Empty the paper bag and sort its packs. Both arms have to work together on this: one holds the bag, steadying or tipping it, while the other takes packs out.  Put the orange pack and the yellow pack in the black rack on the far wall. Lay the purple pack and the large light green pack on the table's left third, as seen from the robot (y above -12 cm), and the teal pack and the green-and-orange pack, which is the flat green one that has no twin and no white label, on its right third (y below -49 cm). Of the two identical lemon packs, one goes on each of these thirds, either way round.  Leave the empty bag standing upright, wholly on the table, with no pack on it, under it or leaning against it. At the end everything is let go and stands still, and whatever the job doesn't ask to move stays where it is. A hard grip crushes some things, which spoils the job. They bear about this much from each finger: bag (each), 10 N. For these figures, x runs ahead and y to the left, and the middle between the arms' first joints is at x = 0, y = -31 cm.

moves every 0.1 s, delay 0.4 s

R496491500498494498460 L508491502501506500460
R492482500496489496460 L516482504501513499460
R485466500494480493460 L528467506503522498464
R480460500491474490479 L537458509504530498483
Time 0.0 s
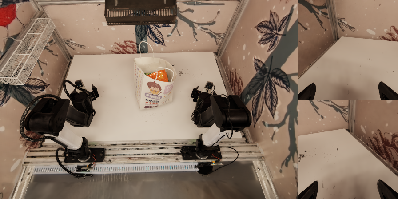C559 R580691384537521591593496463092 L399684386464516592593506536092

R475462501486469488489 L543456512503534499491
R471470501482467487500 L547458513501537500500
R468477498478465487500 L551459512500539500500
R466479495478464487500 L551459510500540500500
R466476493479464488500 L555459509501541500500
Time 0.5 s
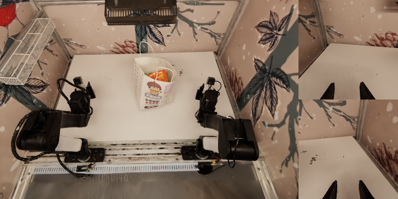C559 R577677384522517596597490479033 L406673387482512598598502517037

R466471491482464488500 L558457508502541500500
R467471490484464487500 L566460511502540500500
R468475489486464487500 L572465514502538500500
R469482489488464485500 L578472516501535501500
R470484488491465484500 L579476517501532501500
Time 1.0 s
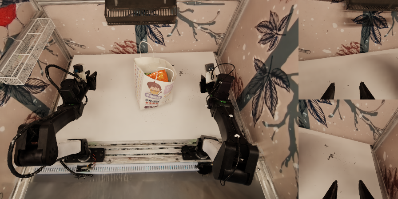C559 R569659386490532594594473519033 L422655392526508596596499474036

R472485488495465483500 L576477518502528501500
R474485488497466482500 L574477520503526501500
R474484488499466482500 L564480517503523501500
R474483488499466482500 L556481515503520501500
R473483488499465482500 L540485510502515501500
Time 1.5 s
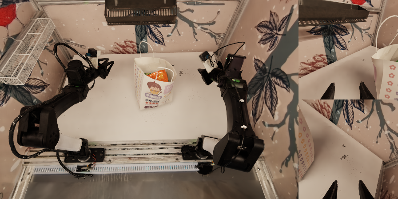C559 R561646387462547579572461558033 L449644401565507576576497435036

R473483487499465482500 L531487507502512501500
R476487485498469485500 L518492502502508501500
R479491483497472487500 L510494500502505501500
R482496482496478490500 L506495499502503501500
R485498484495482493500 L505494500503502501500
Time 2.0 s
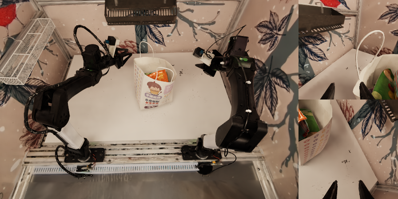C559 R554637388448558563534447577033 L471638409582506556557497418036

R489501485495488497500 L505493500504502501500
R492502487495493499500 L504493500504502501500
R494503488496496500500 L503493500503502500500
R494501490496497501500 L502497500
R495500492497498501500
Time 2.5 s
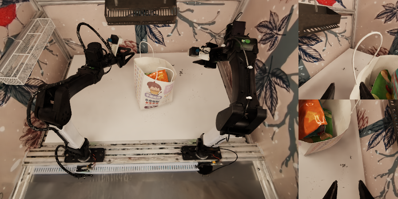C559 R549632388443566548502442581033 L474638409584507553554496416036

R495500492497498502500
R496499494498498502500
R496498496
R497498498
R498499499
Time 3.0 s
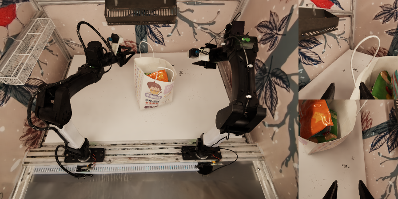C559 R548632386442568545498444583033 L475637409585506552552498415036

hold
hold
hold
hold
hold
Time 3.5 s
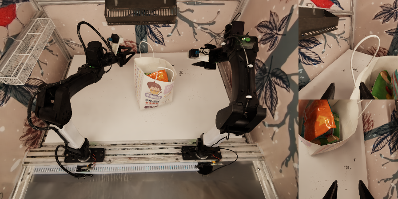C559 R547632384440568543498445584033 L475637409585506552552498415036

L507499501
L514500502
L522501506
L524501511
L519500514500497500500
L514500515500496500500
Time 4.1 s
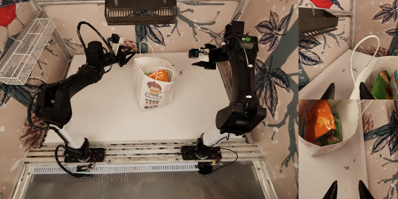C559 R547632384440567543498445583033 L476637409586506551551498414036

L508500513500496500500
L505501511499496500500
L501502508499497500500
L499501506499497500500
L498501504
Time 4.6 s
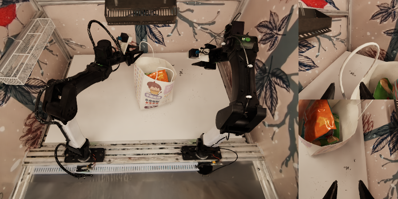C559 R547632384440567543498445583033 L486637411587505549549499413036

L498500504
L498500504
L498500503
L498500503
L499501502
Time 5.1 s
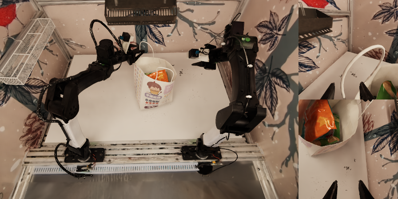C559 R547632384440568543498445584033 L487637413587505550550500413036

hold
hold
hold
hold
L500501500499500500469
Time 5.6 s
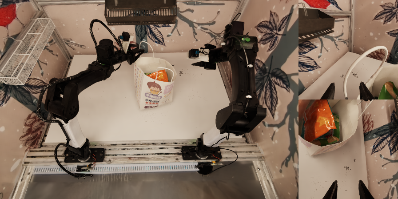C559 R547632384440567543498445584033 L487637414586505552552500414036

L500501500499500500469
L500501500500500500487
hold
hold
hold
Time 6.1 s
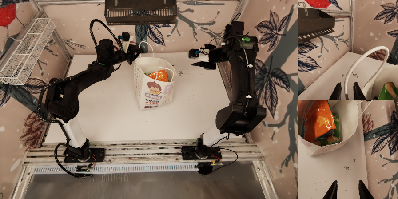C559 R547632384440567543498445583033 L487637414585505552552499415012

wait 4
L500501500500500501496
hold
hold
L500501500500500501507
hold
L500491499
L500481499
L500465499500502500500
L500449499502504499500
L502439508504514498500
L503434516506523496500
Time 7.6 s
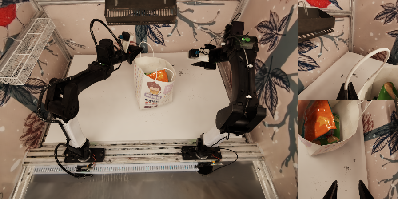C559 R547632384440567543498445584033 L487637414585506552552498414004

L501441520506525495500
L498450513504525495500
L500458498503524496500
L504461487502522496500
L502466481502516496500
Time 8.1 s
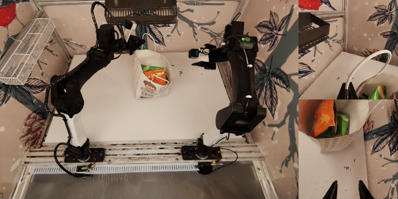C559 R547632384440567543498445584033 L490627420591511540540497408004

L500469479502512496500
L499470479503509496500
L498470482504507496500
L498470484505505496500
L498470485505505496500
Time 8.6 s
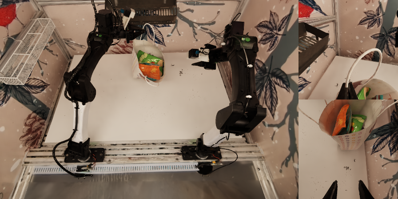C559 R547632384440567543498445584033 L490621428597510522522496403004

L497471487506504496500
L497471489506503496500
L497476492505502497500
L497479494505500497500
L498483496505500498500
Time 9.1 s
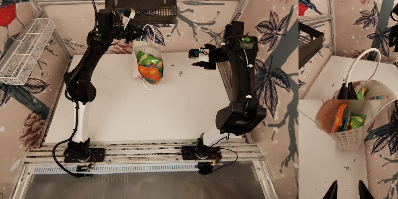C559 R547632384440567543498445584033 L490621426598510517518494402003

L498489497503499499500
L498492497
L499493498
L499494498
L499498500
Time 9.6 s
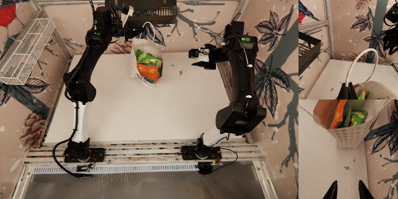C559 R547632384440567543498445583033 L490616424599506514515496401003

L500503502
L500507504
L501509505
L501508504
L501507503
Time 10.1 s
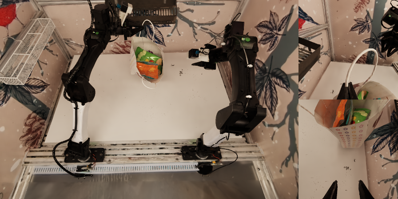C559 R547632384440567543498445583033 L490612422599505514515499401003

L501506503
L501504502
L500502501
L500502501
L501502500
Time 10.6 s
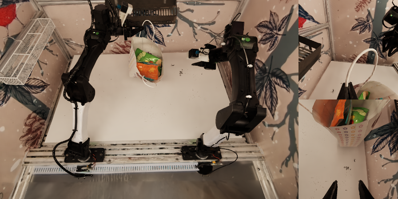C559 R547632384440567543498445583033 L490613423599505516516498401003

hold
hold
hold
hold
hold
